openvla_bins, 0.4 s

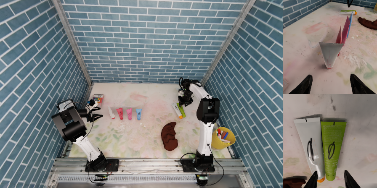R 347 98 1008, -2 70 71, 99 -8 10, 42. L -295 130 859, 79 2 61, 44 67 -60, 63. Camera 893, 3 -64 -77

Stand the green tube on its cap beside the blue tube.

128 128 128 128 128 127 115 128 128 128 128 128 128 172
